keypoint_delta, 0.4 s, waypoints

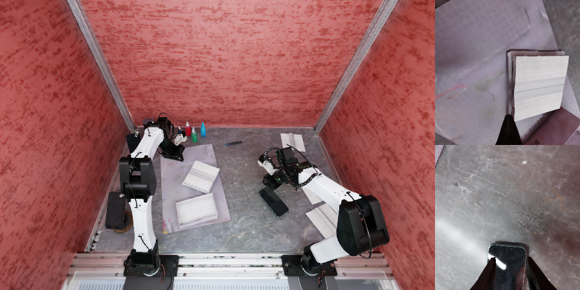R 241 803 446, -27 90 33, 79 2 62, 31. L -169 795 557, 39 92 5, 87 -35 -35, 0. Camera 891, 1 77 63, 100 -1 0

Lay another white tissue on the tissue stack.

R604491472497494524519493519 L500500500500499500500499500
